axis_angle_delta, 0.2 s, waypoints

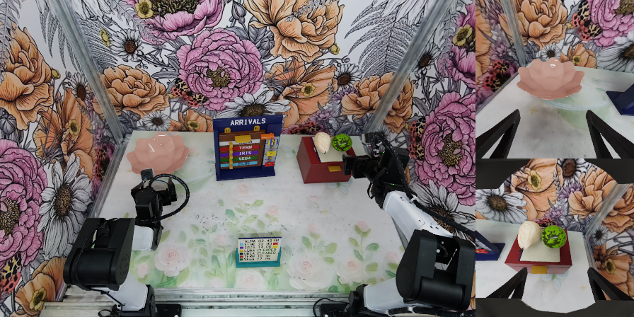R 444 -372 218, 91 1 -41, 6 -99 12, 92. L 398 327 118, 96 14 -25, 16 -99 3, 92. Camera -140 58 887, 65 -2 -76, -1 -100 2

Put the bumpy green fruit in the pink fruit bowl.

right position: 6.0 0.0 0.0; rotation: -0.05 0.57 0.82 33.3
